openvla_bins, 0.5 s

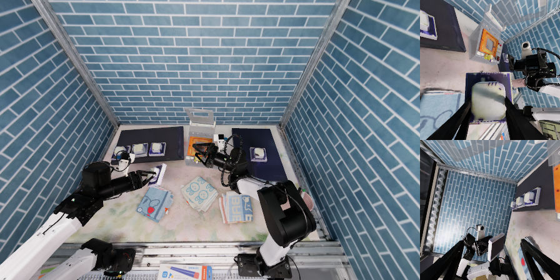R -57 46 691, -92 -35 19, 1 45 89, 93. L -243 144 651, 67 -15 72, 66 -32 -68, 51. Camera 800, 1 -64 -77

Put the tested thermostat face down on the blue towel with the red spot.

128 128 128 128 128 128 255 116 166 141 125 69 174 28
